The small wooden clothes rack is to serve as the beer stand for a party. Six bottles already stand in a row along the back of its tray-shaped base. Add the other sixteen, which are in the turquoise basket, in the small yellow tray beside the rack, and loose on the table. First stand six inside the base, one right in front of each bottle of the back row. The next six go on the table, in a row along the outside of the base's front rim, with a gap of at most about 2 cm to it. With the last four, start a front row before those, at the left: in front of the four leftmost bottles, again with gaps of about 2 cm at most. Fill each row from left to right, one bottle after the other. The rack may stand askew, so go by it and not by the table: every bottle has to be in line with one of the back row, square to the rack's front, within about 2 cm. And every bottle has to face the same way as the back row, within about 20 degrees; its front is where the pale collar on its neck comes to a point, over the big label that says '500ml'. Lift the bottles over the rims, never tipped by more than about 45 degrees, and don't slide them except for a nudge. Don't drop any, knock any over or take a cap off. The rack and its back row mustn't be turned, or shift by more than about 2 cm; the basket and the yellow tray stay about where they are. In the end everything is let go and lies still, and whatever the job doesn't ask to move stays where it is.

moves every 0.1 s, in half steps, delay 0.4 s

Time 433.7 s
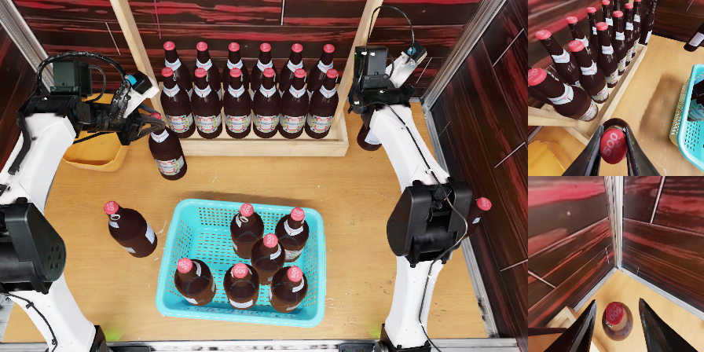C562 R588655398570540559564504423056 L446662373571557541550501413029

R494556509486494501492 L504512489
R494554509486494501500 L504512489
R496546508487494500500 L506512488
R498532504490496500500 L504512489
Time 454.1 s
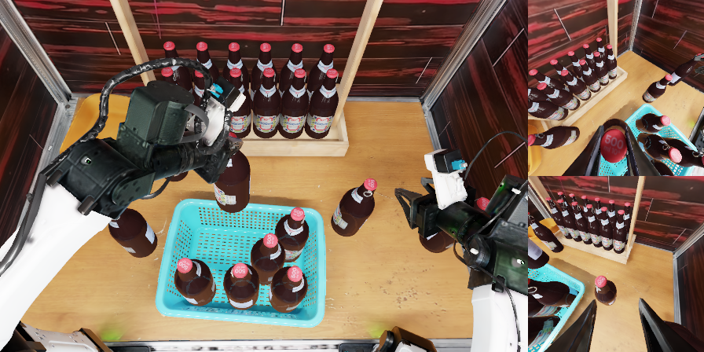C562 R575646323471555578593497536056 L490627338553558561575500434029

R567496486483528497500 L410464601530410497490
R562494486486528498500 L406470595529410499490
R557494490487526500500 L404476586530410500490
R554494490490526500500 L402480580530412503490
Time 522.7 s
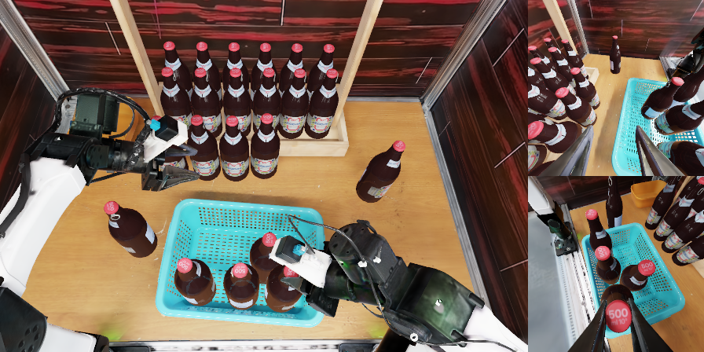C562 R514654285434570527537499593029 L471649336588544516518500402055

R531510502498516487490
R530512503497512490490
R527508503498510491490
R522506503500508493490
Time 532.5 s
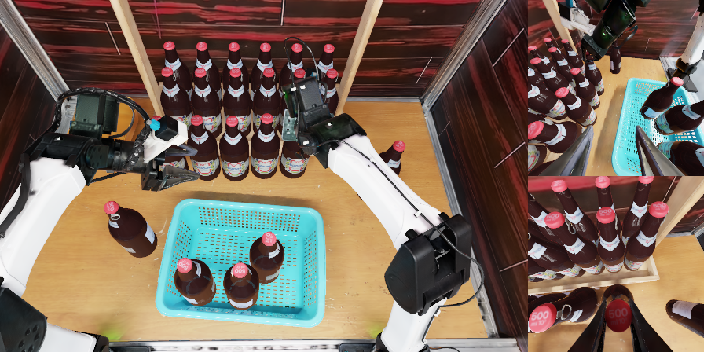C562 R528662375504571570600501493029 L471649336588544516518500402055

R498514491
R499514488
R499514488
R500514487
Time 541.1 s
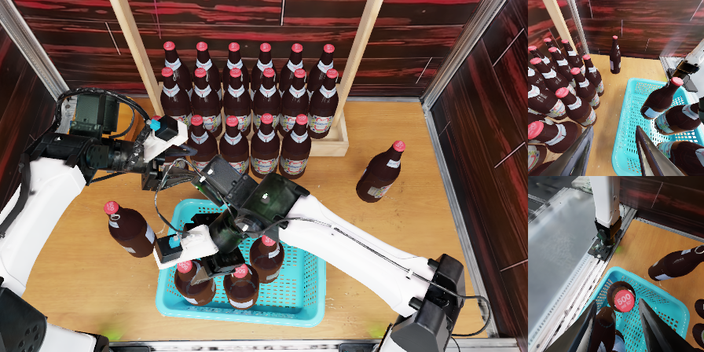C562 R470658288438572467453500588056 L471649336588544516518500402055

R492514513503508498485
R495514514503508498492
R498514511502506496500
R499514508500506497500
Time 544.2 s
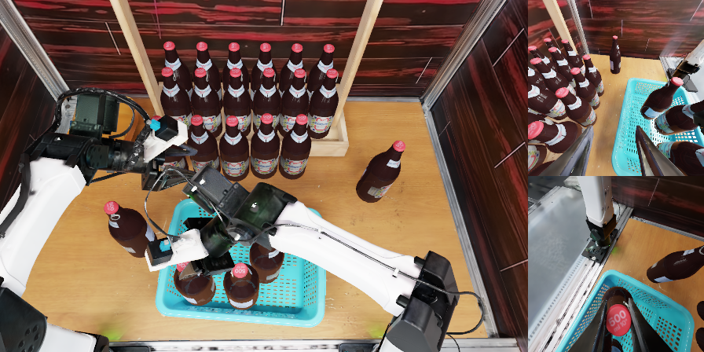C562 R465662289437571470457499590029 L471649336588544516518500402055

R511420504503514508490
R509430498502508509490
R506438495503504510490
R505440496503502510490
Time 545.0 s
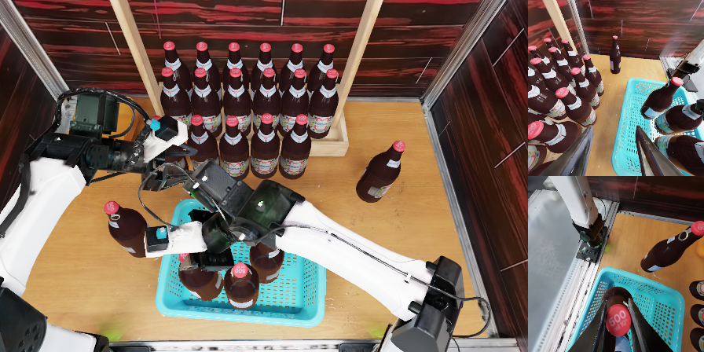C562 R467659292437575480471502596029 L471649336588544516518500402055

R497476500502500506490
R496500498
R496512501
R496512501
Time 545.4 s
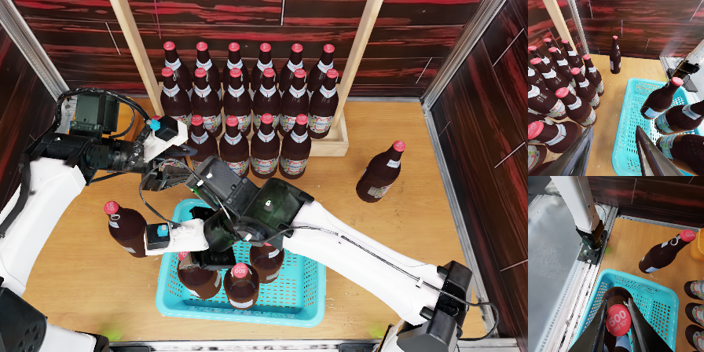C562 R467653291434573482472499596029 L471649336588544516518500402055

R496512501
R496512501
R500504510499502498490 L493496500
R504496519496506498490 L483492500
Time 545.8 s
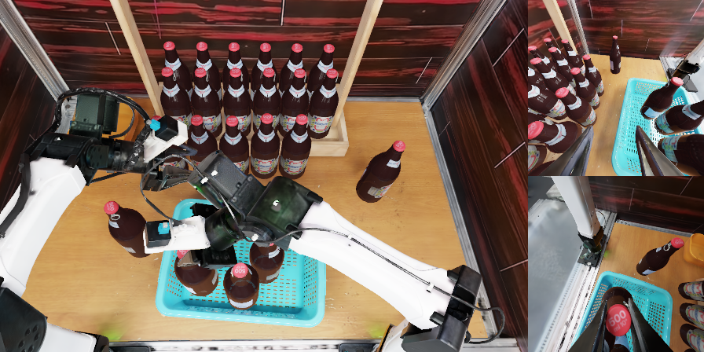C562 R468650291433572483473497596029 L471649336588544516518500402055

R510480537499514498490 L470484497502504499500
R516464555499522498490 L459474495503506498500
R523452568500530500490 L457472482502512496500
R527452574502534499490 L459480468498514494500
R529464566502534496490 L469488461494516495500
R533470565501536494490 L473488450494516495500
R539470566500538493490 L478484444495516494500
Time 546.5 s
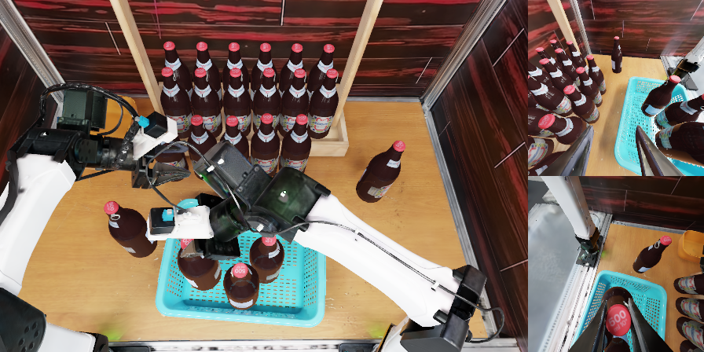C562 R470645296431571486479498598029 L466646337588544518519502402055

R543466568501540494490 L479484441495514494500
R545460574502544496490 L485480436495512494500
R545460578504544495490 L492476432496512495500
R543464575504544495490 L499474431498510494500
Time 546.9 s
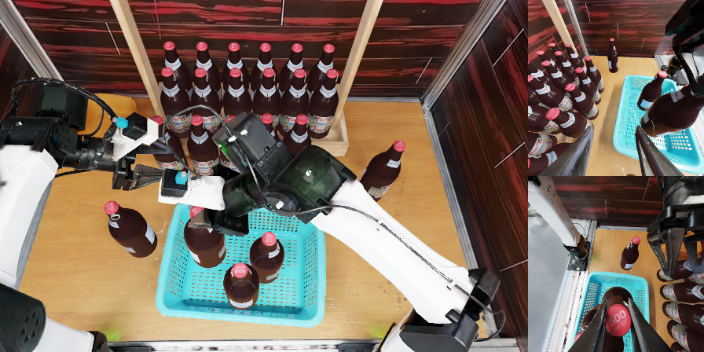C562 R474637305429570498494497600029 L460643332589544514513503401055

R545468578504544495490 L511472424499512496500
R548474579504546495490 L521478420498512497500
R546480576502544493490 L524488425493510498500
R551482579502548493490 L537494428493516500500
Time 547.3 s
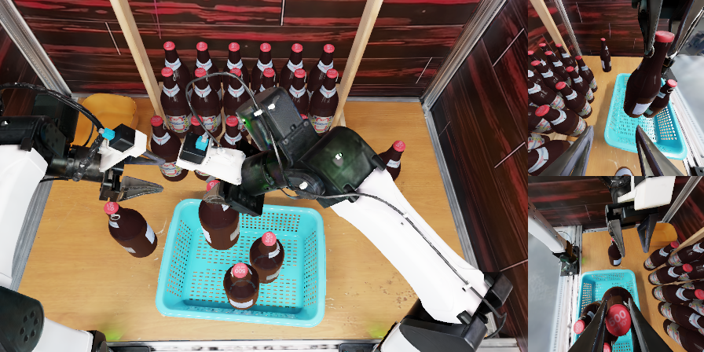C562 R481628314429570511513498599029 L457642325590544508508502400055

R556482583504552495490 L546498431491520502500
R550488575504546495490 L540502443491518502500
R559492576505550494490 L544502448489520506500
R564494580506554495490 L549500452492522509500
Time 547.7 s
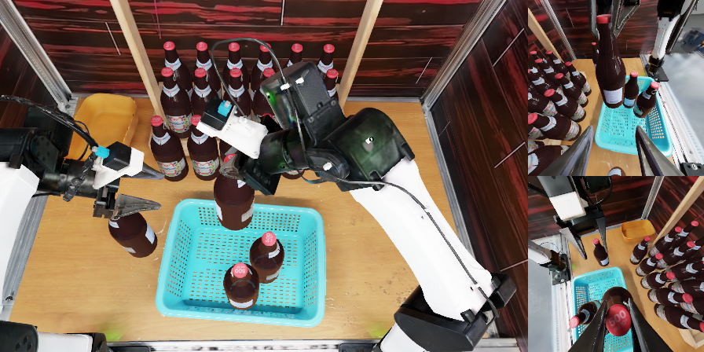C562 R489621322432570524532498595029 L460639315590543505503505400055

R551498569506546495490 L539500461492518509500
R561494572509550496490 L541496467494520509500
R569488573510554497490 L544498472496520511500
R559486563510546497490 L536500478496516511500
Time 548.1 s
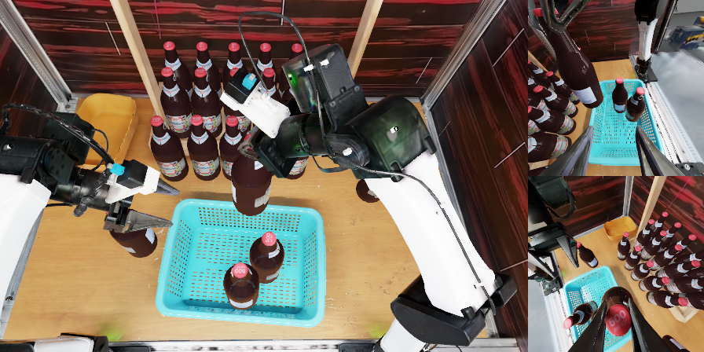C562 R497618329439570536550499587029 L467638306590544494491505401055

R569484566513552498490 L541508477494518512500
R580480568515556497490 L541512482494518512500
R566478558515548497490 L533512488494514512500
R577478560516554495490 L535516487496514511500
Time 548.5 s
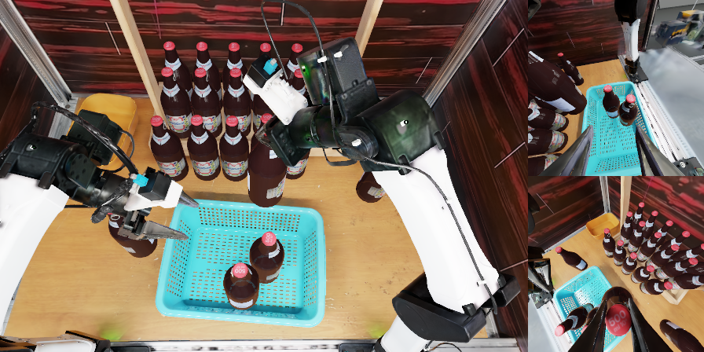C562 R505619336447572546565500576029 L475636300587546482477505403055

R586476563516558495490 L535518487497514512500
R573474555518550497490 L528514491497512510500
R583478555518554497490 L530522490497512510500
R594482557518558494490 L527530493499512508500
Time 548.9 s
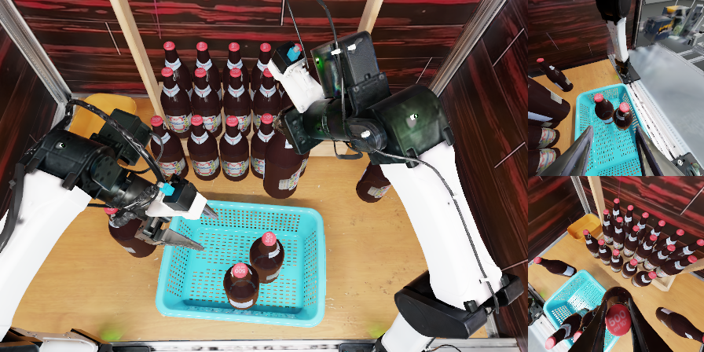C562 R513619342458573554579500562029 L482637296583549473467504406055

R581482549518550494490 L521526495499510508500
R590488551520554493490 L518534494497512510500
R598490552521560492490 L514540495497512510500
R586486546522552493490 L511534494499510508500
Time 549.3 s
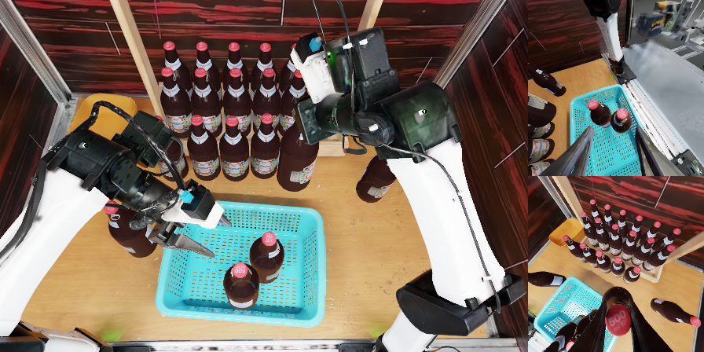C562 R520619346467573560588500548029 L486638293579552467460503408055

R594486550524556492490 L507538492500512507500
R599488554526560491490 L501542492499512506500
R602492557527562493490 L500548493498514507500
R603496558526564491490 L497550492498514507500
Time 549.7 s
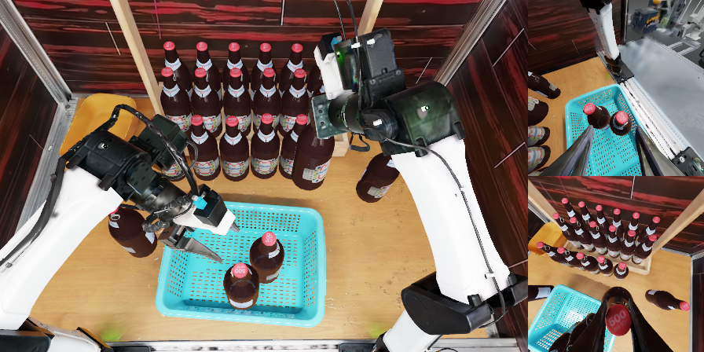C562 R530623351481575563596500529029 L490642292576554463454503411055

R599496556526562488490 L497544492498512507500
R595494554525560487490 L493538490498512507500
R589496553525558487490 L494532492498510507500
R588502555522556486490 L494530492498508507500
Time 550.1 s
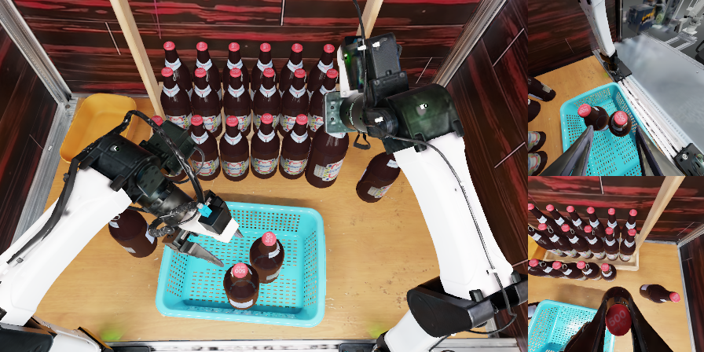C562 R539628355494575565600499510029 L490646291573555460450503414055

R582512554518552484490 L494528492495506506500
R578518555515550484490 L494522492495504506500
R571526552513546483490 L495518494495504506500
R567528550510544483490 L496516495495504506500
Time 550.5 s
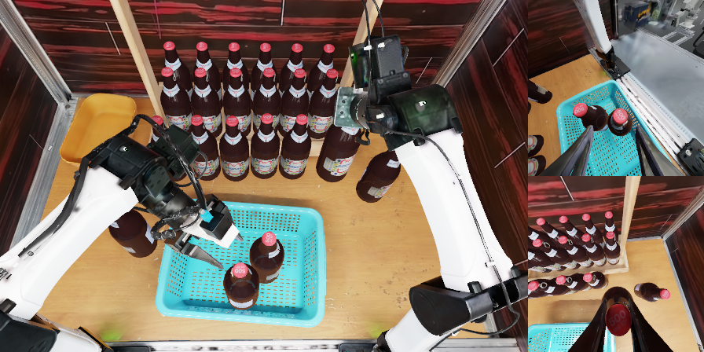C562 R548631360507574567600500490029 L490649291571556458446505416055

R562524546511540484490 L496516495495502506500
R556520543511538484490 L496516495492502506500
R553508535513534483490 L497514492494502505500
R549504533513530483490 L498510494494502505500
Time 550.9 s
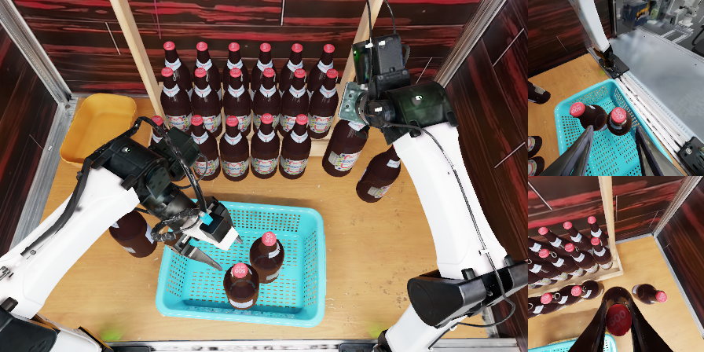C562 R553634364515573566597501477029 L489650290571556457445505417055

R549502529513528483490 L498506494
R549502529511528482490
R547504530510528483490
R545508531508526484490
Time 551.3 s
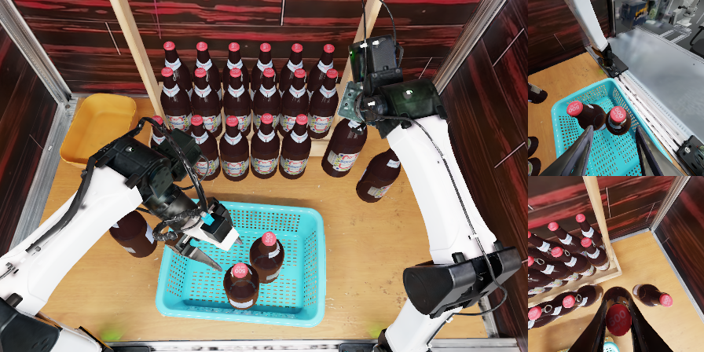C562 R555639367518575563595502470029 L489652290570557456445503417055

R543502528510526483490
R543494525513524483490
R542486524514522485490
R541482522514522485490
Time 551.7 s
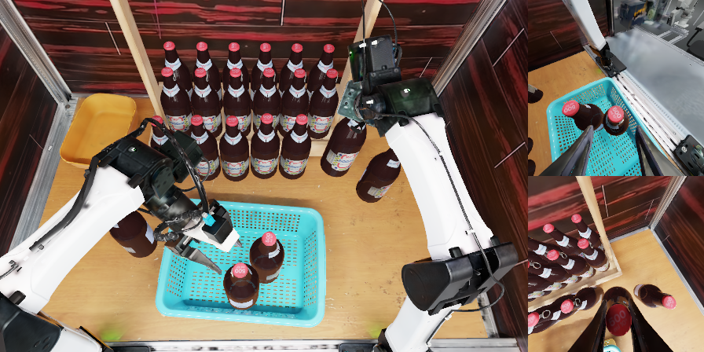C562 R556641368519576563594504467029 L489653290568557454444501417055

R541484522513520483490
R540484520513520483490
R537484520511518482490
R536484518511518482490
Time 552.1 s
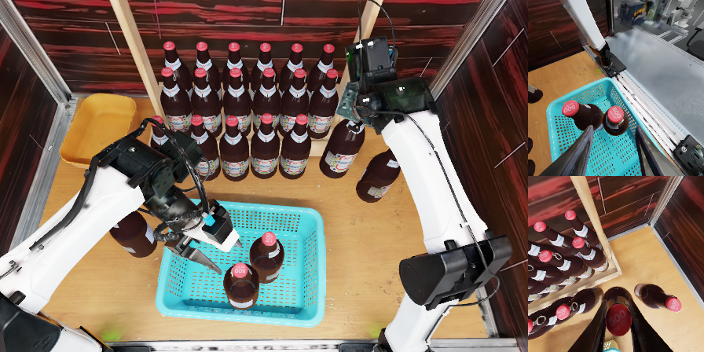C562 R556644370520577561593504465029 L489653290568557454444500417055

R537484517511518482490
R538484514511518482490
R538482511511518482490
R536482508510516483490
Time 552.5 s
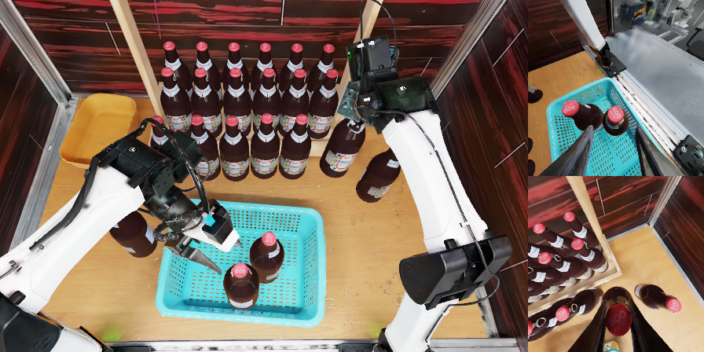C562 R557644370520577561593505464029 L489653290568557454444500417055

R531486505507514485490
R526490501505512486490
R519492499503508490490
R513494498502506493490
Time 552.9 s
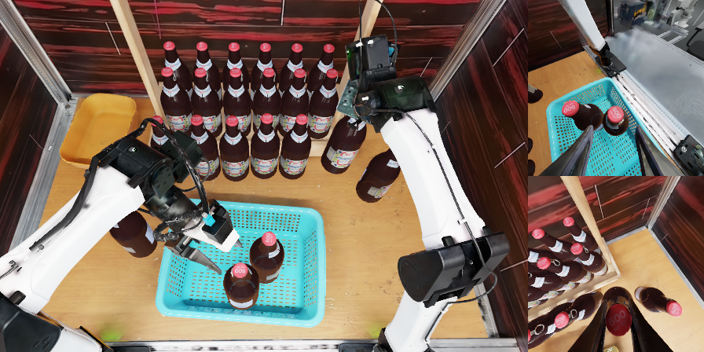C562 R558643372523575562592504462029 L489653290568557454444500417055

R506498498
hold
hold
hold
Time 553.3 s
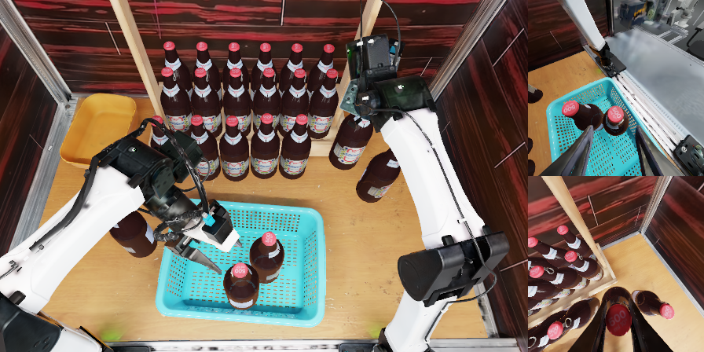C562 R561642373529572563590501457029 L489653290568557454444500417055

hold
R500502497
R489506496 L503500498
R478510494 L505504496
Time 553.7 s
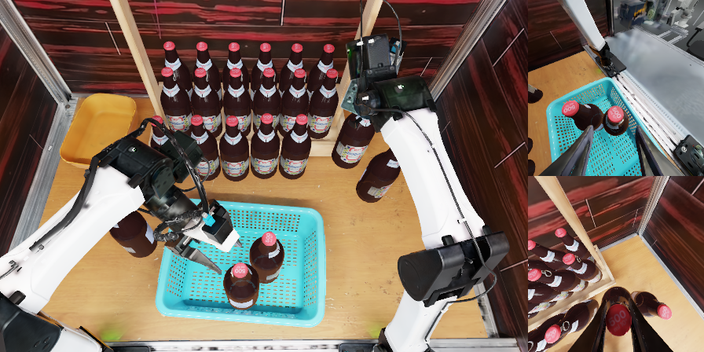C562 R561642373531571563590500456029 L489653289568557454444500417055

R461516494 L508508494
R444522492 L508512494
R438534494 L508516491
R443548497 L508516491
R465564503493502500490 L510516490
R483570507493504498490 L511514492
R493568510494504495490 L512514493
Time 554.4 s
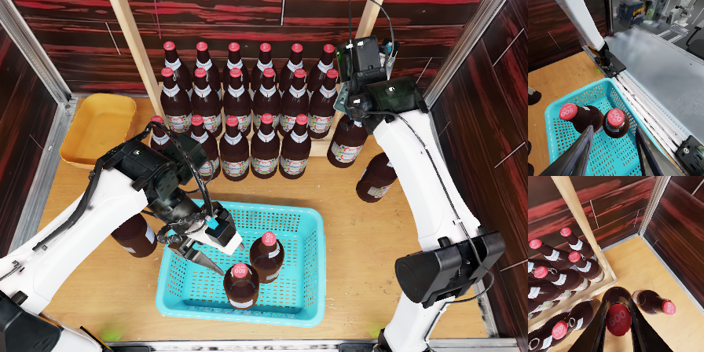C562 R558641372531570564590500456029 L490654289568557454443501418055

R496562511496502495490 L512514493
R497554512 L512514493
R496548511 L511514494
R495542506 L512514496
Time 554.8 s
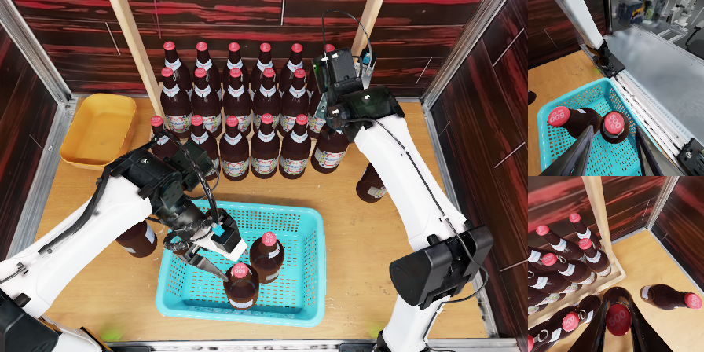C562 R549647372528571564591502458029 L492657287567557453443500418055

R496540505 L510514497
R497538502 L509512496
R497534500 L508510497
R498528497 L506506498
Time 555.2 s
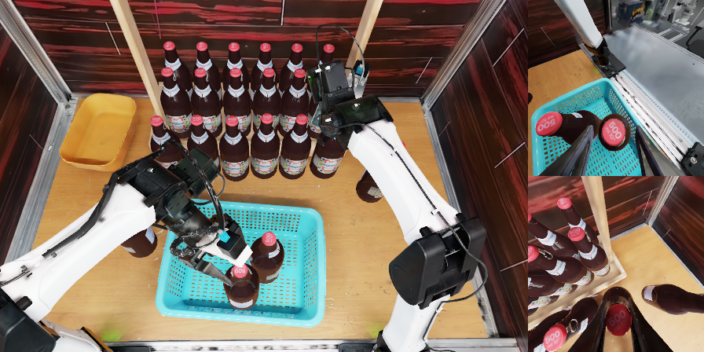C562 R549656373530572563590500457029 L494660286567557453443500418055

R498524497 L506504498
R499520496 L504502499504498499493
R498518494 L502502499504498499493
R498518491 L500500500503498500482
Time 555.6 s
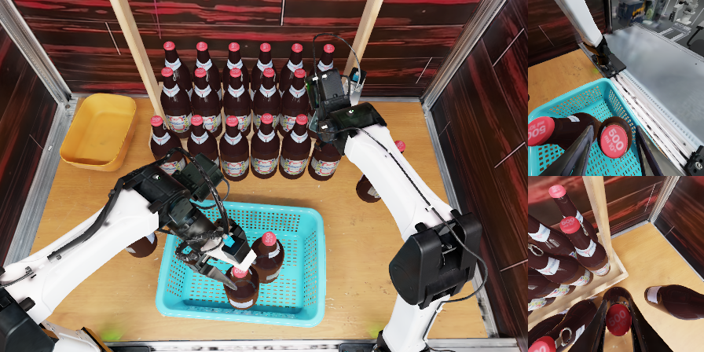C562 R549662374530572563590501456029 L496663285568557453443499418055

R499518488 L497500500503498500485
R498518487492498499490 L497500500503498500492
R497518485492498499490
R497518485492498499490
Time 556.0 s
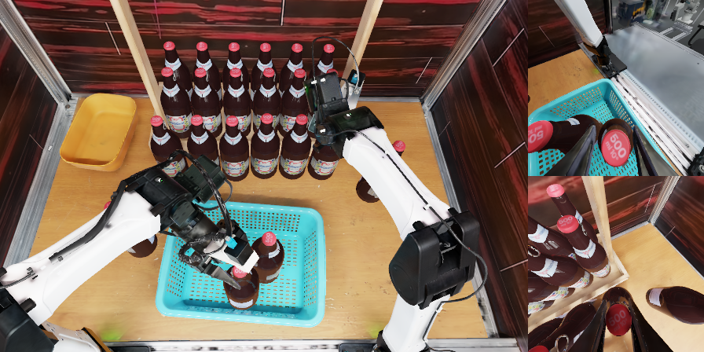C562 R549663375531570564590501456029 L497663285568557453443500418046

R497518485492498499490
R498518487492498499490 L500500500500498500486
R499518486492498499490 L500500500500500500486
R500518487492498499490 L500500500500500500492
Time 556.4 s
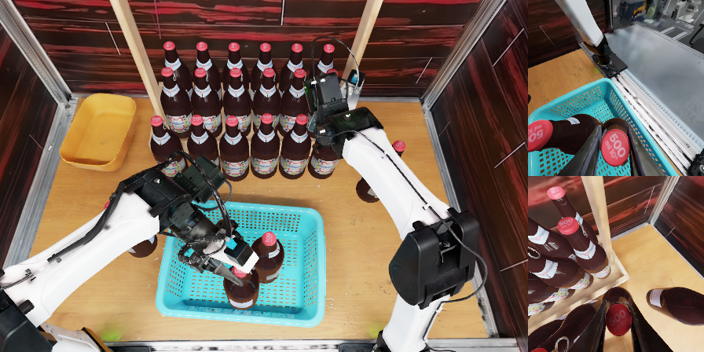C562 R549663376531570565590501455029 L497663285568557454443501418034

R499518488492498499490 L500500500500500500492
R499516488492498499490 L500500500500500500492
R499516488492498499490 L504488499498500494472
R500516490492498499490 L508478497499500488490
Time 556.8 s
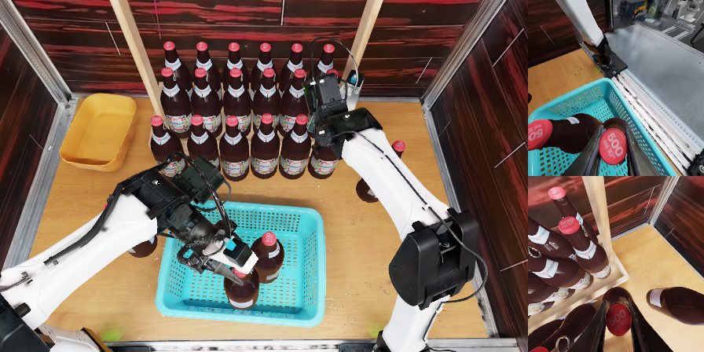C562 R549663375531569565590501456029 L496663284568557454444501417029

R500516490492498499490 L508478497499502488490
R500516490492498499490 L506478495497502490490
R500516490492498499490 L506478495497502490490
R500516490492498499490 L508478497497502490490
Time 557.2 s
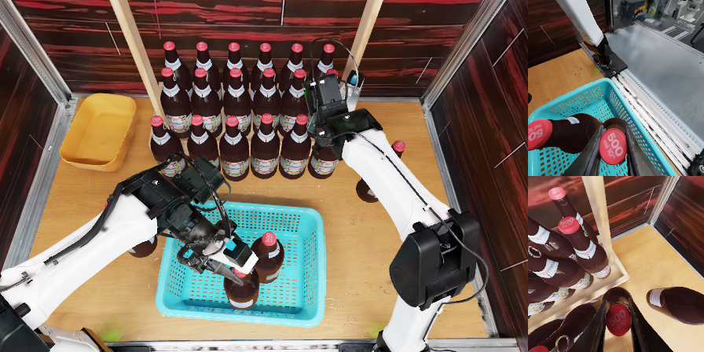C562 R549663375531569565590501456029 L496663284568557454444501417029

R500516490492498499490 L508478497497502490490
R498516491492498499490 L508478497497502490490
R498514491493498500490 L508478497497502490490
R498514491493498500490 L508478497497502490490
R498514491493498500490 L508478497498500491490
R500514493493500500490 L506480498498500491490
R499514496494500499490 L506480498498500491490
R499512496 L505480496498502491490
R499512496 L506478501500492493490
R499512496 L505474506504484495490
R499510496 L505468506504478495490
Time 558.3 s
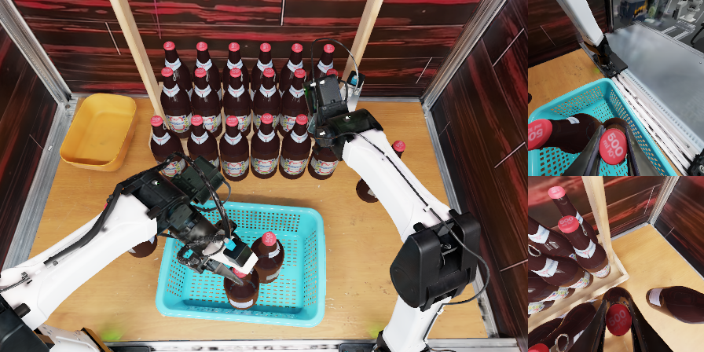C562 R549663375531569565590501456029 L496663284568557454444501417029

R499510496 L504466505505478494490
R498510497 L502472506505478496490
R499510498 L503480508506480498490
R499510498 L500490507504482502490
R500510497 L496494505504482505490
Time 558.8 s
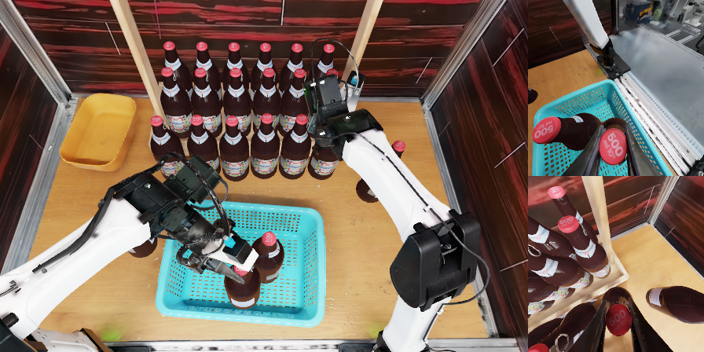C562 R549663375531569565590501456029 L497660285572556459449501414029

R500510497 L496498505504486505490
R500508497 L498500504504490505490
R500508497 L500504503504492502490
R500508497 L501504504504494502490
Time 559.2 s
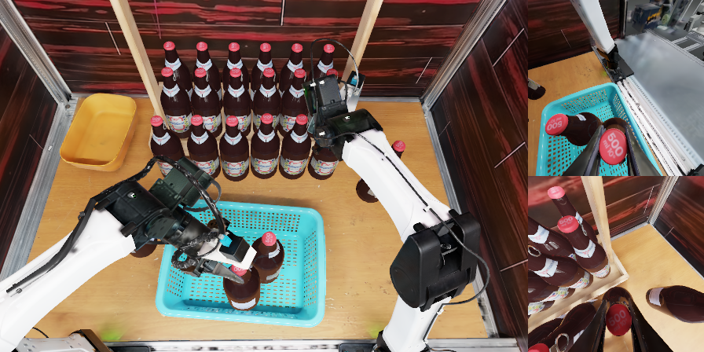C562 R549663375532569565589501455029 L496657284575555464456500410029

R502508499 L500504503504494502490
R502508499 L501504502504496502490
R502508499 L500504503504496502490
R502508499 L501502504
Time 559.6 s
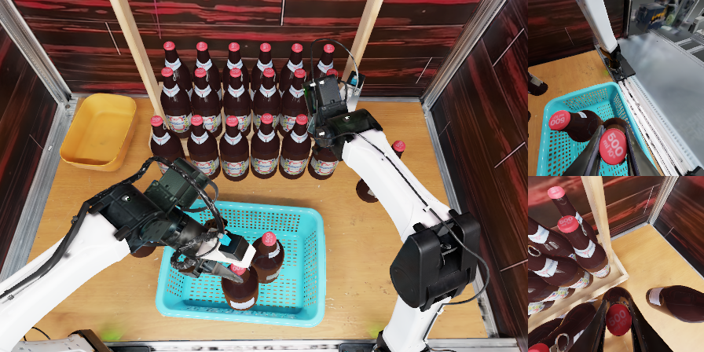C562 R549663375532569565589501455029 L496656284576556466459500409029

R502508499 L501502504
R502508499
R502508499
R502508499
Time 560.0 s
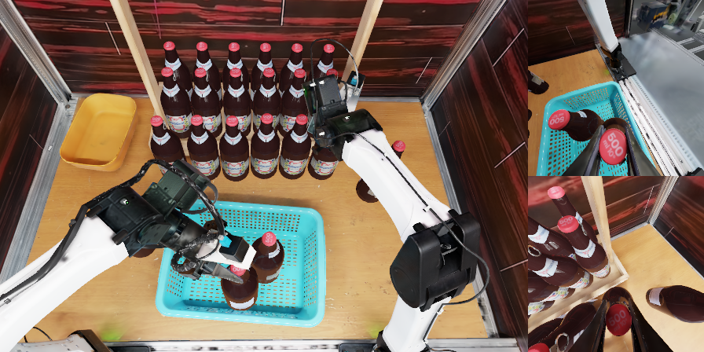C562 R549663375532569565589501455029 L496656284576556468461500408029

R502508499
R502508499
R502508499497498500529 L501490502503496498490
R502508499497498500529 L500482503506492498490
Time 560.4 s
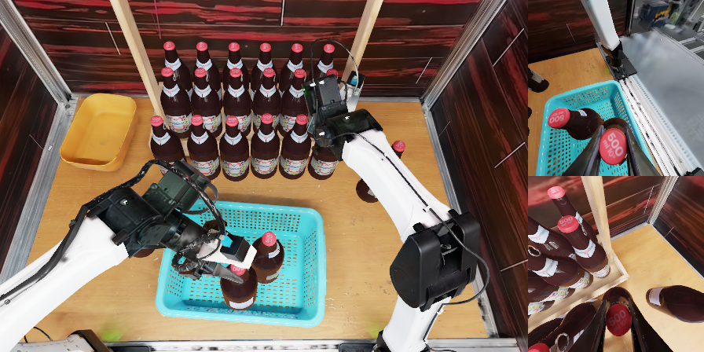C562 R549663375532569565589501455029 L496657284576557468462499408029

R502508499497500500525 L501464504508482497490
R500484517510502500500 L502450509509474496490
R497460520516502501500 L503430515510464493490
R495446516517502500500 L505416524511456492490
R493446515517502500500 L508432531510462493490
R488428501517502500500 L509416543511456492490
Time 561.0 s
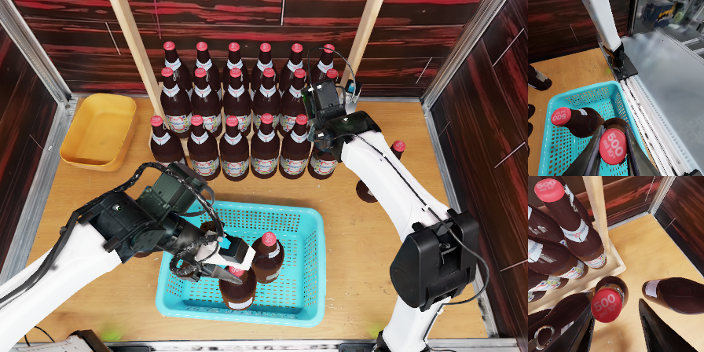C562 R549668371531575559590497457056 L495655284576558471465500407029

R486412488516502498500 L509394553514448489490
R486396481517498500500 L501372562519440486490
R488386477520496500500 L491356572523436483490
R494396475522486499500 L474370589524432482490
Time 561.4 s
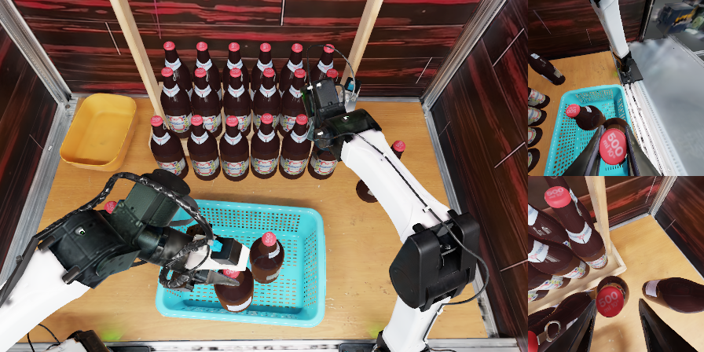C562 R548666371530575559591497458056 L494646282580558485481501402029

R495404476524476499500 L463392602524428485490
R499424488523480498500 L472426590522444489490
R487438485524470499500 L464440599521442492490
R474446482526460501500 L455438608524438489490
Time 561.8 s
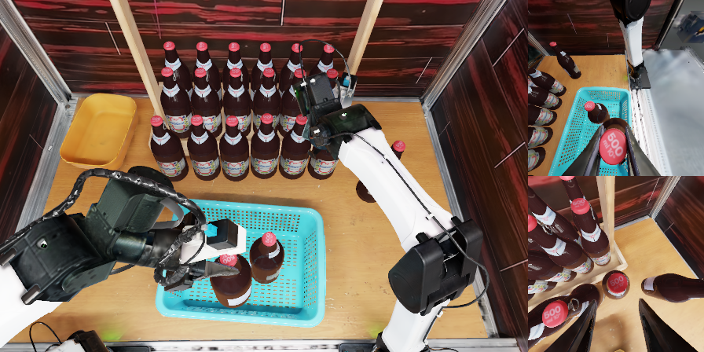C562 R544659367529575560592496461056 L493633285582557503503501400029

R465450469528450501500 L446432619528432487490
R458436466534444505500 L438426625534428485490
R452432468539442509500 L435426625535426484490
R449436468539440509500 L434430626537426485490
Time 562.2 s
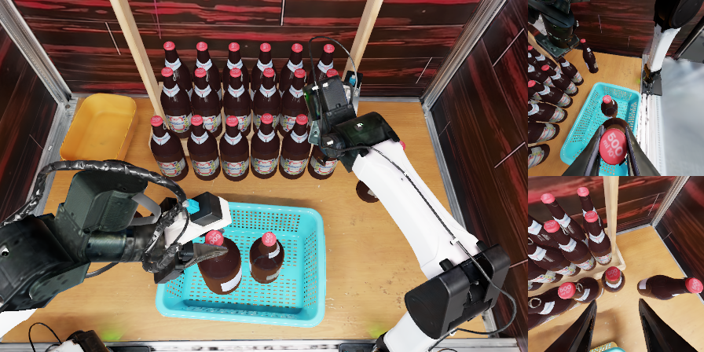C562 R545653361524572565595495471056 L487629292579558520525499403029

R447444465537440510500 L435432628537426485490
R445446463537440510500 L433434632535424487490
R444444462538440511500 L431430633536422488490
R444444457538438514500 L427426631539422489490
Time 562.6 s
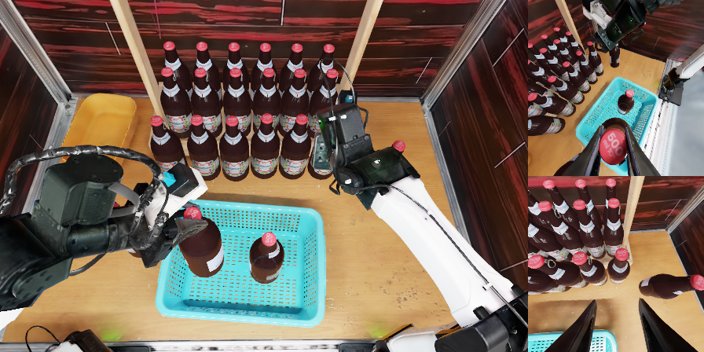C562 R542653353509570571600495492056 L479629301571559538548500412029

R442444456538438514500 L427424631539420489490
R455444476534454512500 L444424613540436490490
R457444475535454514500 L442424613540436490490
R455446469533452515500 L436420612540432490490
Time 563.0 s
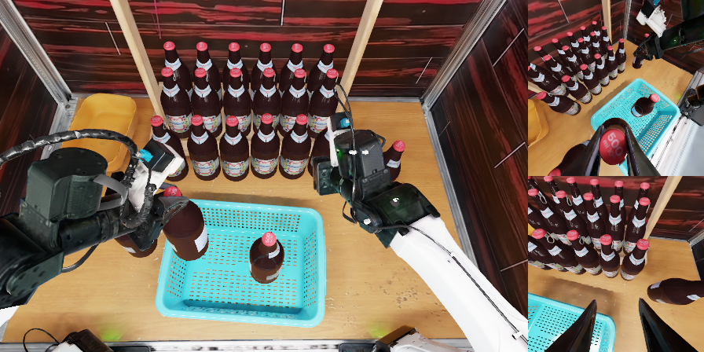C562 R538654343488566574598498518056 L470629311557560556570500428029

R454452452533446518500 L426418619540424490490
R465446469531458515500 L437416606541434495490
R463444467532456516500 L431410605544432495490
R460450463532452516500 L423398601545428494490
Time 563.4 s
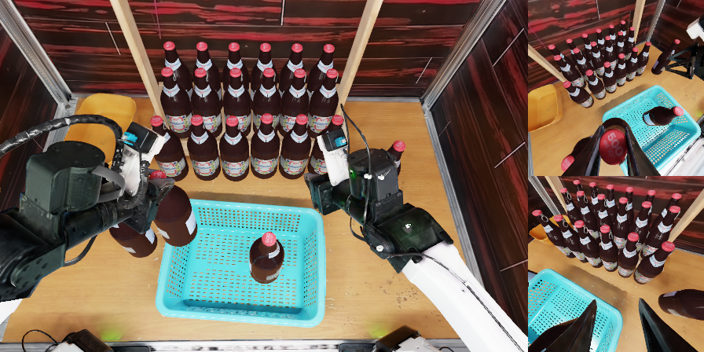C562 R531654334465560572590500544056 L462629319541560569586500448029

R467456469529462516500 L432392593547436493490
R465452463530460517500 L423394594546430496490
R463450460531456519500 L416402592546426498490
R462454451531450519500 L405410593544418500490
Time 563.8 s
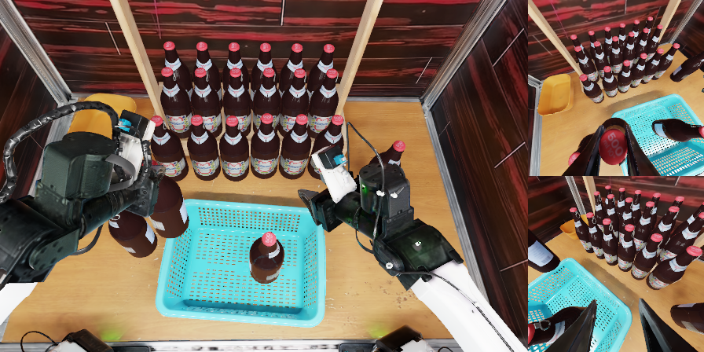C562 R527654327447555565579502562056 L456632326525562574594501467029

R461454447531448519500 L395416590541412502490
R462454449530448520500 L390420584541408505490
R465456449530450520500 L388424578542406506490
R467458452528454521500 L387432569541406512490
